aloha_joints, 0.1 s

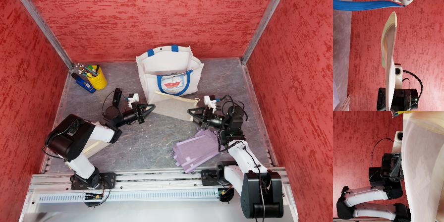R joints 0 57 17 35 -70 82, 237 -149 229, 34 94 -6, 3 -7 -100, 50. L joints -29 101 28 76 39 -97, 302 17 187, 38 -93 4, 7 7 99, 2. Camera -115 -40 934, 47 -1 -88, -3 -100 -1
[-0.503, 1.756, 0.488, 1.334, 0.677, -1.699, 0.02, 0.001, 0.999, 0.304, 0.603, -1.230, 1.436, 0.52]

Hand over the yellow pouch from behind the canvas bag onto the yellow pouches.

[-0.451, 1.654, 0.451, 1.165, 0.753, -1.541, 0.00, -0.301, 0.949, 0.325, 0.111, -1.330, 1.002, 0.82]
